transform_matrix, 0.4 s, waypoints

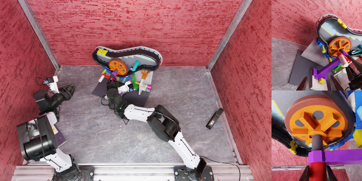R 480 133 201, 99 14 1, 1 4 -100, 24. L 419 346 202, 84 -54 -9, -36 -67 65, 35. Camera -132 21 962, 57 -3 -82, -1 -100 3
right matrix: 0.140 0.006 0.990 0.480 -0.990 0.036 0.139 0.133 -0.035 -0.999 0.011 0.201; gripper: 0.024
left matrix: 0.408 -0.358 0.839 0.419 0.511 -0.673 -0.536 0.346 0.757 0.647 -0.092 0.202; gripper: 0.035

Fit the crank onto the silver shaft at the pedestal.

right matrix: 0.139 0.007 0.990 0.480 -0.990 0.037 0.138 0.133 -0.036 -0.999 0.012 0.200; gripper: 0.042
left matrix: 0.407 -0.360 0.840 0.419 0.509 -0.674 -0.536 0.346 0.758 0.646 -0.091 0.202; gripper: 0.034
